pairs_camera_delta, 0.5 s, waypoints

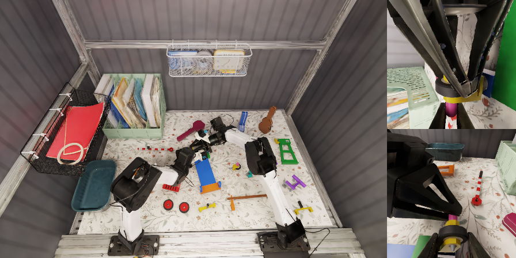R -1 105 994, -92 40 1, -31 -73 61, 33. L -44 118 980, 3 -37 93, 17 92 36, 11. Camera 894, 0 -63 -78

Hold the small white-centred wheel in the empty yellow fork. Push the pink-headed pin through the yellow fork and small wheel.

R: position x=+4 y=+2 z=+6 rotation rx=-0.5 ry=+1.4 rz=-0.5 grip=-33 | L: position x=-12 y=+4 z=+4 rotation rx=-1.2 ry=-3.3 rz=-0.7 grip=-11
